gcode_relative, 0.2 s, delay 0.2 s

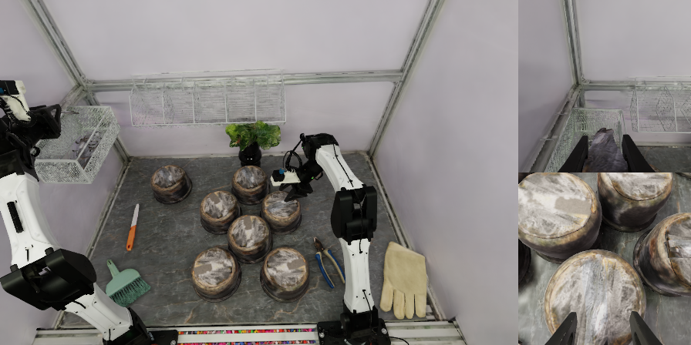R 416 -146 138, -11 61 -79, 97 24 6, 50. L 470 486 491, 100 -1 -9, -1 -100 0, 32. Camera -135 -46 893, 66 -1 -76, -5 -100 -2

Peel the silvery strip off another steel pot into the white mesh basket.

T1 G91 G1 X1.5 Y-7.8 Z-2.0 A-1.1 B-0.5 C-0.3 S50.1
T2 G91 G1 X9.1 Y3.1 Z-17.4 A0.2 B2.6 C-0.6 S0.0
